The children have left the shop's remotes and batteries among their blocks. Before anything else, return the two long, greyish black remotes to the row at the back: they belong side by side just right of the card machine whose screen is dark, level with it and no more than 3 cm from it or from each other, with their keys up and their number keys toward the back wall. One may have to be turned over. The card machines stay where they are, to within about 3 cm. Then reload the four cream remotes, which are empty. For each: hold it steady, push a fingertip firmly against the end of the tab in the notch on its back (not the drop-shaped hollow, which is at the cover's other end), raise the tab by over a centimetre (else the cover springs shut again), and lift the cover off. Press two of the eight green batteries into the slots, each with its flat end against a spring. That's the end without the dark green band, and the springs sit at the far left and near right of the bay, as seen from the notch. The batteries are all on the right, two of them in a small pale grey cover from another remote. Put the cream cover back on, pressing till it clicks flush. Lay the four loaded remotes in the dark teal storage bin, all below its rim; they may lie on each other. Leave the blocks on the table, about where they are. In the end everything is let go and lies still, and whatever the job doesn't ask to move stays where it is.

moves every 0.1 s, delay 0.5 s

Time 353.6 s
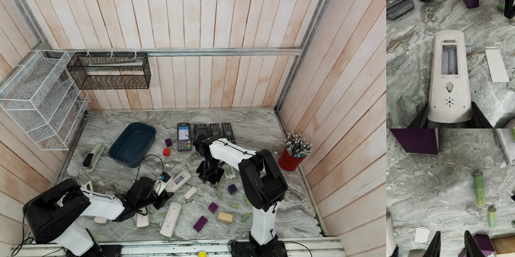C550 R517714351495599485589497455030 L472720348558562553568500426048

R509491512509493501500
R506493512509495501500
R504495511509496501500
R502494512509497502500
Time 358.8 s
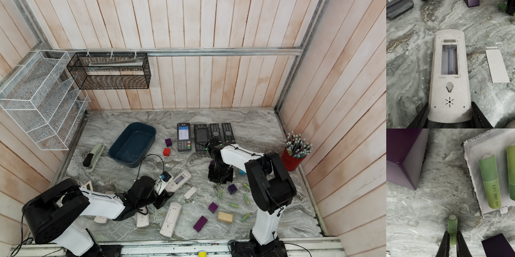C550 R528721355499600496598500482010 L473720349557564552568500426048

R488457501498508503500
R481461500499509504500
R471474495497513504500
R461482492495516505500
R459487494495518505500
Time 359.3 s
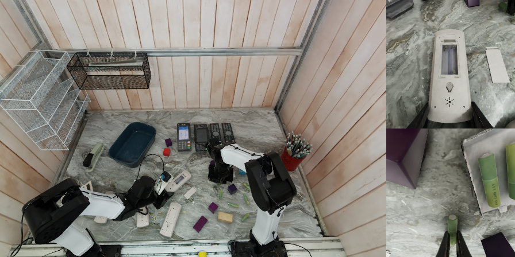C550 R528720355500600495598500481009 L473720349557564552568500426048

R458492497495519505500
R457494497494520505500
R454493498495520505500
R466493498496516504500
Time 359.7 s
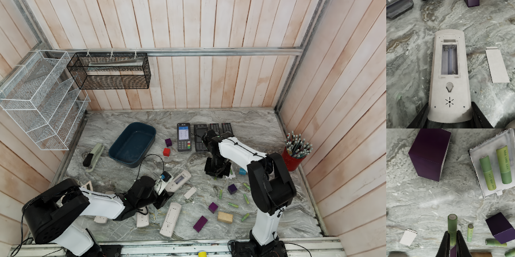C550 R522711357496600495596502473009 L473720349557564552568500426048

R466493498496516504500
R464493499496517505500
R456493500496518505500
R466494499496514504500
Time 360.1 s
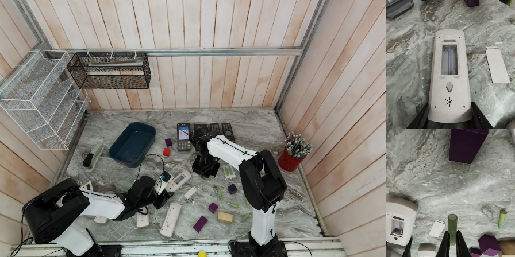C550 R509710357491599493591506458009 L473720349557564552568500426048

R468494499496514504500
R472495500497514504500
R470495500497514504500
R472495499497512504500
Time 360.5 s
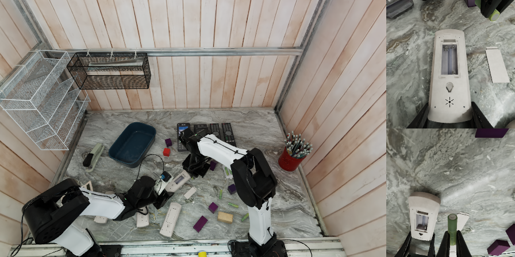C550 R498709357486599491584507446009 L473720349557564552568500426048

R477495501498510503500
R484496502499507502500
R487497501499504501500
R491500500
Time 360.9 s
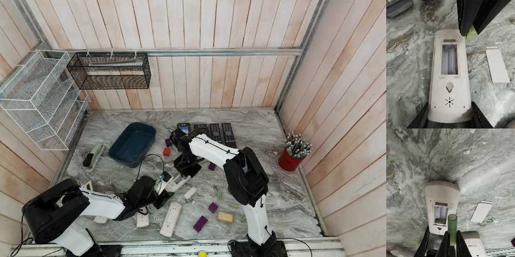C550 R488709356481598490576508435009 L473720349557564552568500426048

R493503499498501500500
R495505498
R496506498498501499500
R496506498
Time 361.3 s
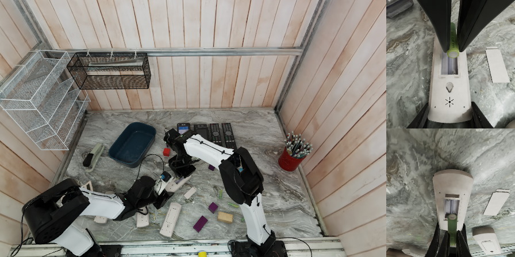C550 R483709356479597490570508429009 L473720349557564552568500426048

R496504499498501499500
R496502499
R496501498
R497497498
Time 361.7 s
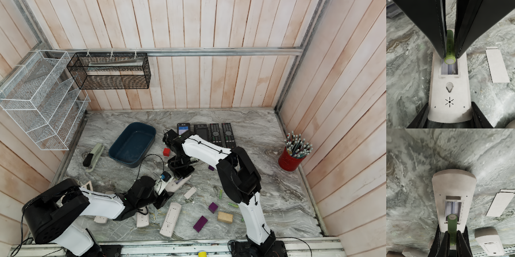C550 R482711356480597488570506428009 L473720349557564552568500426048

R496496498
R496496498
R497496499
R498497499
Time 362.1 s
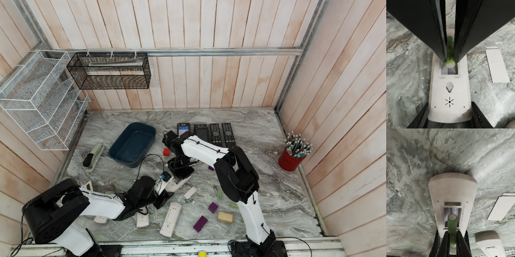C550 R482713356481597487569504428009 L473720349557564552568500426048

hold
hold
hold
hold
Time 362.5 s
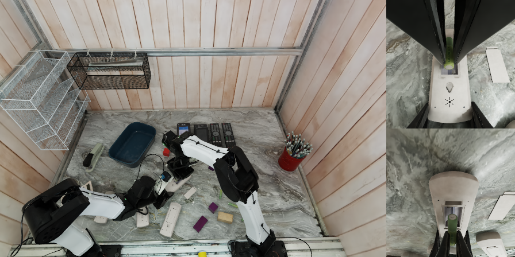C550 R481713356481597487569504428009 L473720349557564552568500426048

hold
hold
R501505499
R502508499499500499500
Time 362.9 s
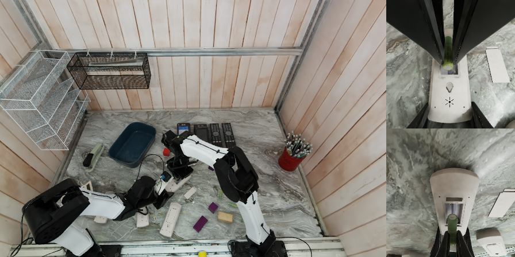C550 R481712356480597487569504428009 L473720349557564552568500426048

R502508499
R503511498498499498500
R503511498
R503511498498499498500
R503508498
R502506499
R502503499
R502502499
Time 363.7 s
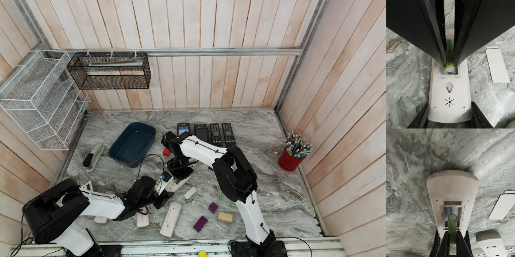C550 R481714356482597485569502428009 L473720349557564552568500427048

R504502500
R507502502
R507502502
R507502501
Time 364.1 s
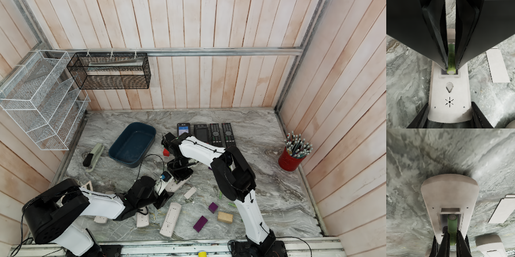C550 R481716355483597484569500427009 L473720349557564552568500427048

R505502500
R505502499
R505502500
R505502500
R504501501
R503500501
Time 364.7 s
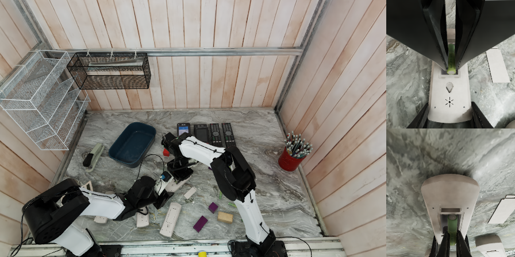C550 R481716355483597484569500428009 L473720349557564552568500427048

R502499500
hold
hold
hold
hold
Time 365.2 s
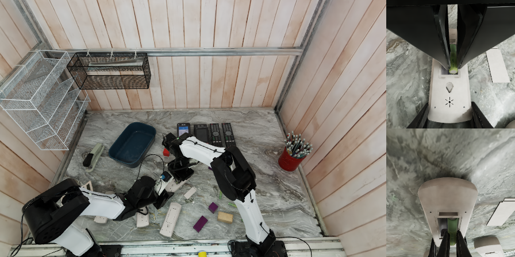C550 R482716355483597483570500428009 L473720349557564552568500427048

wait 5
R501499499500501500504
R501499500500501500505
hold
R502499499
R502499499
R502499499
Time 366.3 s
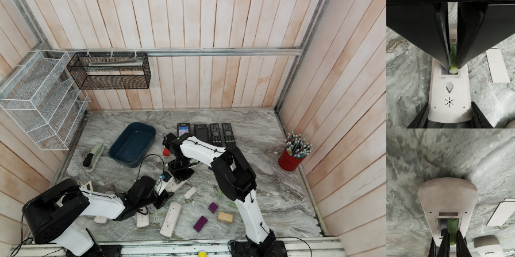C550 R482716355482597483570500428009 L473720349557564552568500426048

R502500496501500498500
R502500493503500496500
R502500494503500496500
R501500496502501497500
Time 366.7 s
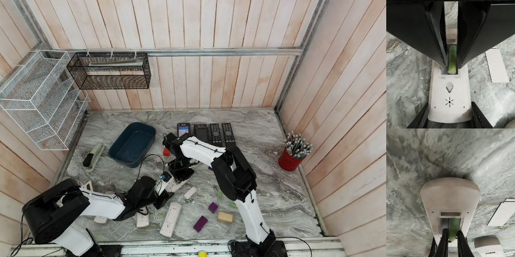C550 R482716355482597484570501428013 L473720348557564552568500426048

R500491497 L499500502
R500482497
R499483498
R495484502
R489490506504500503500
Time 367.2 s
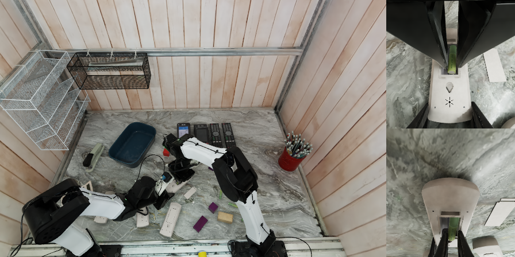C550 R483716355484598486570501428013 L473720348558564551567500425048

R486495508505500505500
R483496510507500506500
R483496510507499506500
R484496509506499506500
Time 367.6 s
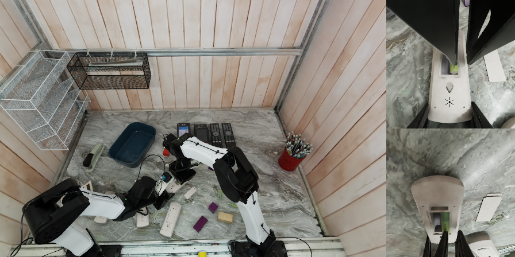C550 R485714353487598483569497428013 L473720348558564551567500425048

R487496508505500505500
R488496508505500505500
R488496507505500504500
R488495507505500504500
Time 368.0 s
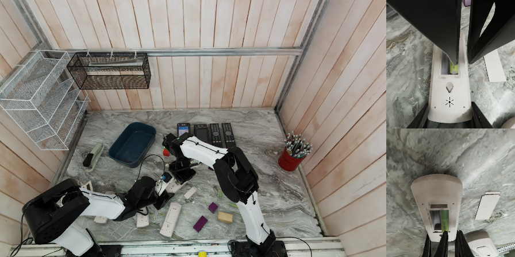C550 R485714353487598484569497428013 L473720348558564551567500425048

R489495507504500504500
R492496506503500503500
R495497505
R497497503
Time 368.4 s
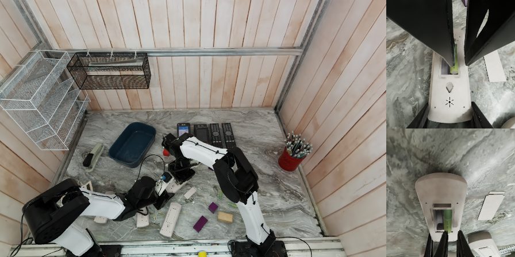C550 R484714353486598485569498428013 L473720348558564551567500425048

R498497502
R499498501
hold
hold
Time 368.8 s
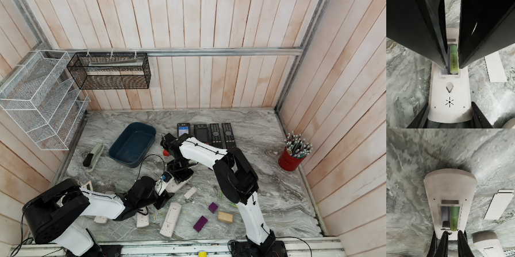C550 R482714354484598487569502428013 L473720348557564551567500426048

hold
hold
R500500500500500500495
R500500500500500500495
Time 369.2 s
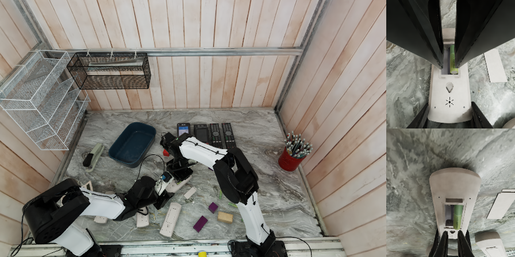C550 R481713355483598488569504428013 L473720348557564551567499426048

R500500500500500500494
R500500500500500500495
hold
hold
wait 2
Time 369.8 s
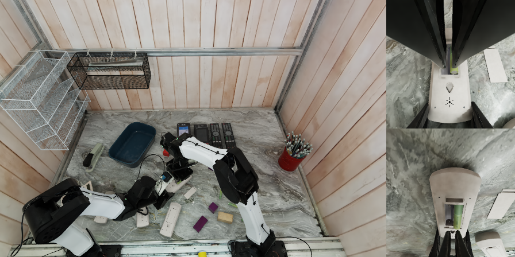C550 R481713355483598488569504428005 L473720348557564551567499426048

R501502499499500499500
R502505498499500498500
R503508497498501497500
R505511496498501496500
R506513495497501495500
R506513495497501495500
R506513495497501496500
R506513495497500496500
R505513495497500496500
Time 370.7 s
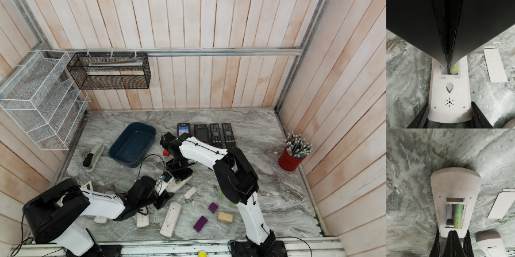C550 R481713355483598489569504427000 L473720348557564551567500426048

R506513495497500496500
R505513495497500496500
R505513495497500496500
R505512495497500497500
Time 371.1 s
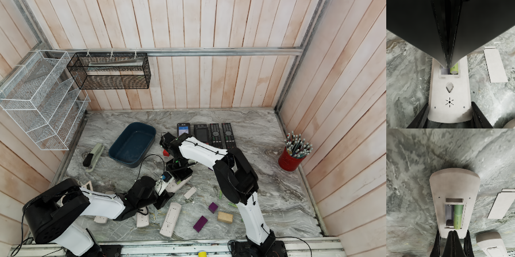C550 R481713355483598489568504427000 L473720348557564551567500426048

R505510495497500497500
R503506497
R501503499
R501503499
R501503499
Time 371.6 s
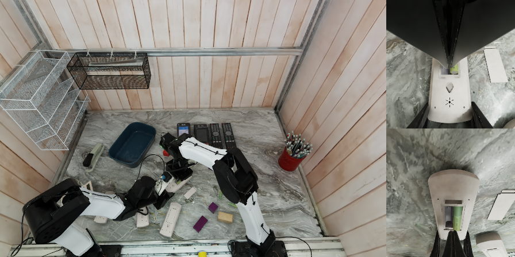C550 R482714355485598489568502427000 L473720348557564551567500426048

R501502499
R501502499
R501502499
R501502499
R501502499
R501502499
R501502499
R503507498499500498500
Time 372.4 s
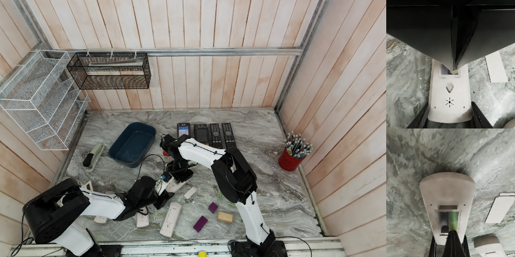C550 R482715354486598488568500427000 L473720348557564551567500426048

R505513497498500497500
R508519495497500495500
R511525493495500493500
R514531491494500491500
R517537489493500489500
R518540488493500489500
R520543487492500488500
R518537489494500490500
R517535489494500490500
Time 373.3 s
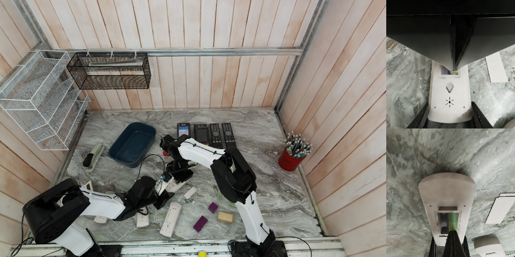C550 R482716354487598487568500427000 L473720348557564551567500426048

R510520494497500494500
R503505498500500499500
R502490499501500500500
R501476499502500501500
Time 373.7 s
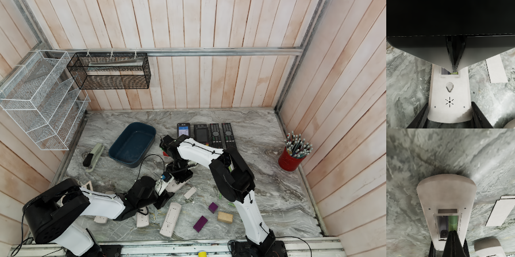C550 R482717354488598486568498427000 L473720348557564552567500426048

R502475499502499502500
R504474499502499502500
R511475499503495503500
R521474498502491504500
R535475494502486504500
R545476491500483504500
R542476495502482506500
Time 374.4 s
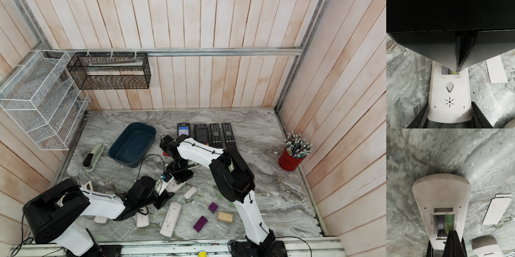C550 R483717353489598485568496427000 L473720348557564552567500426048

R538475498504480509500
R536477497504479509500
R536478497504478509500
R537480497504478509500
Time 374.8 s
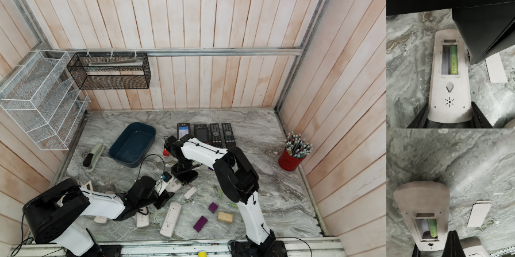C550 R491716351492598481573492432000 L473720348557564551567500426048

R538481497504477509500
R539481497505477508500
R536482498505478508500
R531484499506480507500
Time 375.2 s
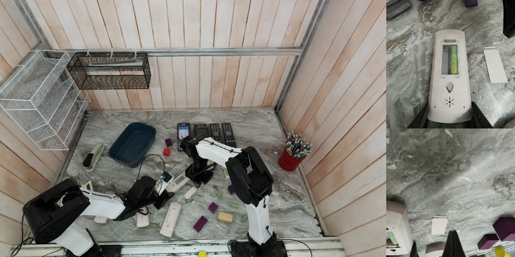C550 R506715348495597476582491444000 L473720348557564551567500426048

R526485500506482506500
R519486501506485506500
R512486503506488505500
R507487505507492505500
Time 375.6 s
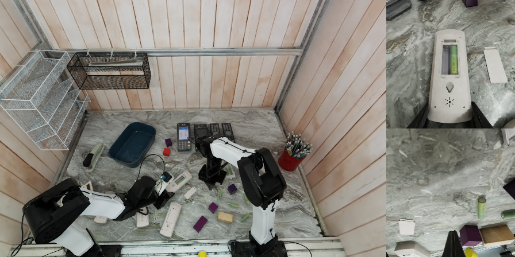C550 R520714345495596471591493459000 L473720348557564551567500426048

R503491505507494504500
R501495505507496504500
R499497508508497504500
R498497510508498505500
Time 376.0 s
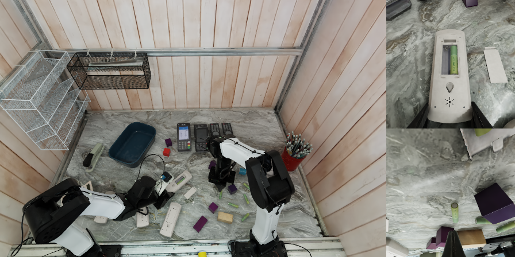C550 R528713343497595469596495472000 L473720348557564551567500426048

R497498512509498505500
R497499512508499505500
R497500511508499504500
R497498511508499504500
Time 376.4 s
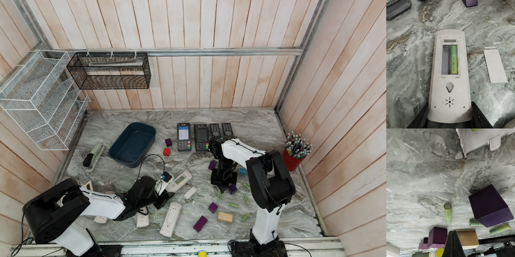C550 R530714342498595468597494477000 L473720348557564551567500426048

R497496511507499504500
R497494511507499504500
R497493511507499504500
R497493510506499504500
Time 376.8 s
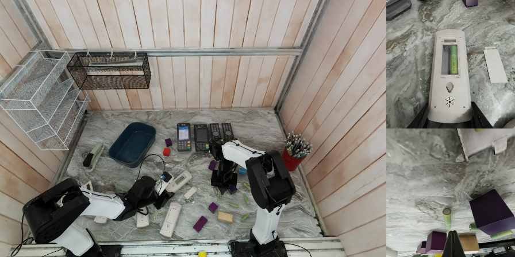C550 R530716342498595469597495478000 L473720348557564551567500426048

R497493510506499504500
R497493509506499503500
R497493507505499503500
R497493505504499502500
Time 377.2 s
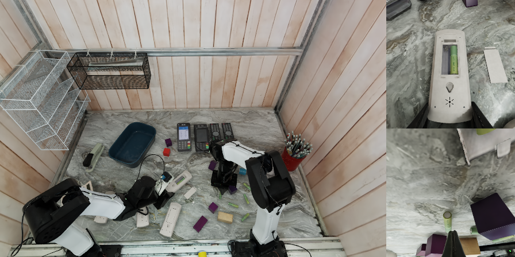C550 R530717342497595469597496478000 L473720348557564551567500426048

R498495503
R499498502
hold
hold
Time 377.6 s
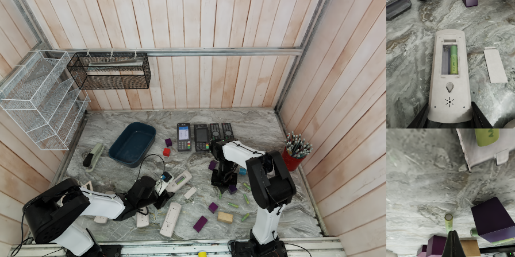C550 R530717343496596472598498478000 L473720348557564551567500426048

hold
hold
hold
hold
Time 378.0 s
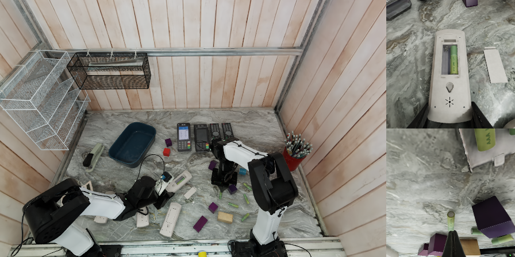C550 R530716344495597474598499479000 L473720348557564552567500426048

hold
hold
R500500499500500500522
R500500499500500500522
R500500500500500500514
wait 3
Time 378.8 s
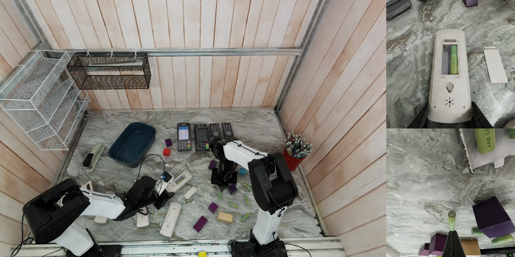C550 R530716344495597475598500479004 L473720348557564552567500426048

R500505500
R500508500
R500511499
R501511498
R502513496
R502514496
R502516495
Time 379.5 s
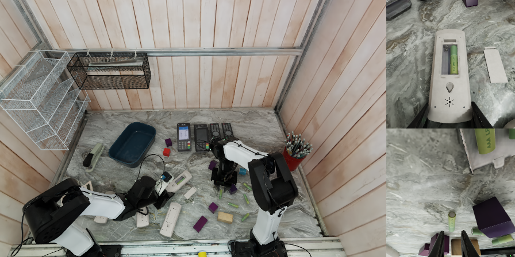C550 R530716345495597475598500479021 L473720348557564552567500426048

R502517495497500500500
R502515495
R502512495
R502510495
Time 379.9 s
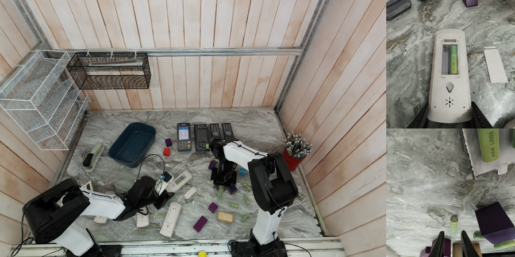C550 R529717346494597477598501479021 L473720348557564552567500426048

R502509494497500499500
R502507495497500499500
R501504497
hold
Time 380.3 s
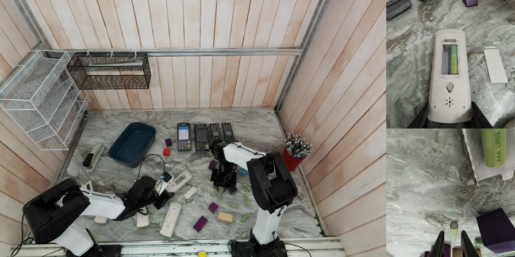C550 R529719346494597478598502479021 L473720348557564552567500426048

hold
hold
R500500499500500500494
R500500499500500500494
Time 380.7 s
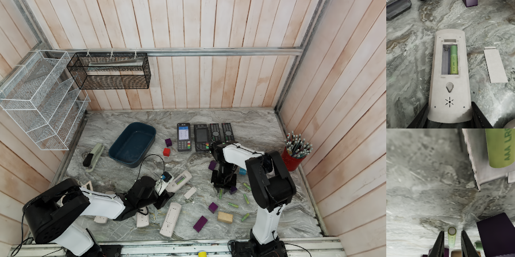C550 R530721345494597476598500479021 L473720348557564552567500426048

R500500499500500500489
R500499500500500500491
R500499500500500500495
hold
hold
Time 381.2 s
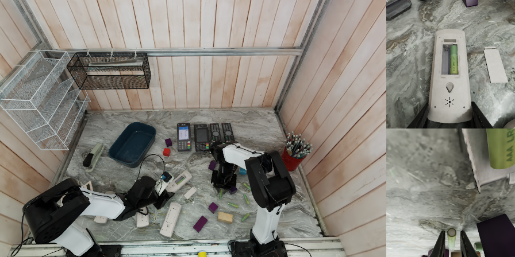C550 R530721345495597475598500479018 L473720348557564552567500426048

hold
R497479501501503500500
R495460502502505500500
R488456506504508500500
